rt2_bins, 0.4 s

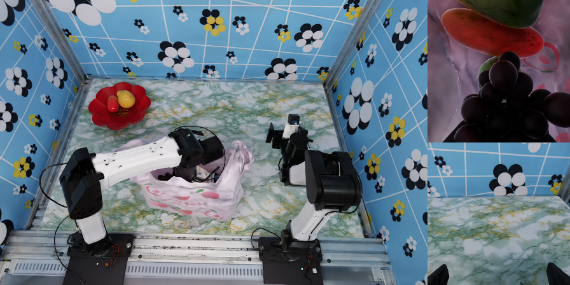R 421 -316 104, 97 -3 -24, -3 -100 0, 92. L 181 48 122, 6 17 -98, -99 9 -4, 60. Camera -137 -49 900, 52 0 -86, 2 -100 1

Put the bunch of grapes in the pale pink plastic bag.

0 128 128 128 128 128 128 0 128 128 128 128 128 128 103
